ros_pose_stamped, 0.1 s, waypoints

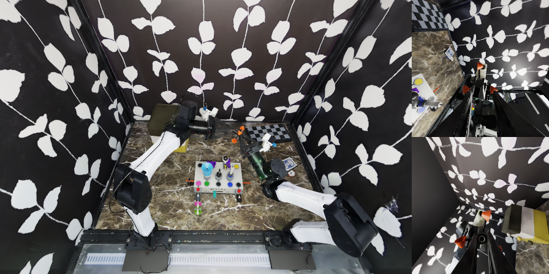R 339 -93 334, 82 47 33, 36 3 -93, 16. L 353 -27 353, 1 -98 -17, -15 -17 97, 37. Camera -118 68 886, 63 -1 -77, 0 -100 1
right_pose: {position: {x: 0.3394, y: -0.0931, z: 0.3336}, orientation: {x: -0.521, y: 0.248, z: -0.462, w: 0.674}}
right_gripper: {position: 0.0159}
left_pose: {position: {x: 0.3527, y: -0.0272, z: 0.3531}, orientation: {x: 0.764, y: -0.056, z: 0.052, w: 0.641}}
left_gripper: {position: 0.0373}

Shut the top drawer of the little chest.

right_pose: {position: {x: 0.3390, y: -0.0933, z: 0.3329}, orientation: {x: -0.522, y: 0.246, z: -0.458, w: 0.676}}
right_gripper: {position: 0.0010}
left_pose: {position: {x: 0.3607, y: -0.0512, z: 0.3471}, orientation: {x: 0.766, y: -0.054, z: 0.056, w: 0.638}}
left_gripper: {position: 0.0379}
